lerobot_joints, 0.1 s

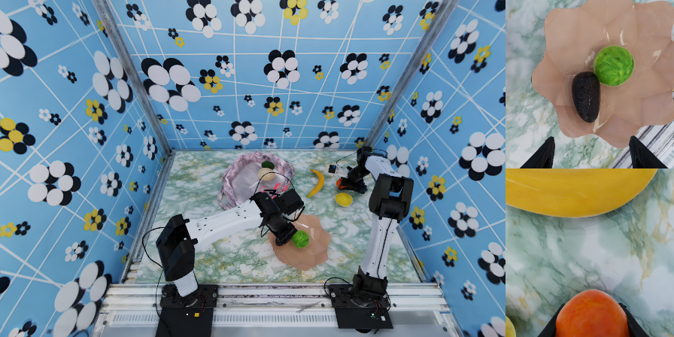R joints -13 135 110 -57 -16 -81, 484 -374 26, 18 23 -96, 92 -38 9, 45. L joints -60 97 83 -56 1 -11, 189 -33 154, 14 -29 -95, -76 -64 8, 68. Camera -123 72 888, 64 0 -77, 0 -100 -1
{"right_j1.pos": -13.1, "right_j2.pos": 135.3, "right_j3.pos": 110.4, "right_j4.pos": -57.5, "right_j5.pos": -16.0, "right_j6.pos": -80.9, "right_grip.pos": 48, "left_j1.pos": -60.1, "left_j2.pos": 97.3, "left_j3.pos": 83.1, "left_j4.pos": -56.1, "left_j5.pos": 0.6, "left_j6.pos": -11.1, "left_grip.pos": 73}

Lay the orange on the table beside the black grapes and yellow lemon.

{"right_j1.pos": -13.1, "right_j2.pos": 135.3, "right_j3.pos": 110.4, "right_j4.pos": -57.6, "right_j5.pos": -16.0, "right_j6.pos": -80.9, "right_grip.pos": 74, "left_j1.pos": -60.1, "left_j2.pos": 97.3, "left_j3.pos": 83.1, "left_j4.pos": -56.1, "left_j5.pos": 0.6, "left_j6.pos": -11.1, "left_grip.pos": 73}
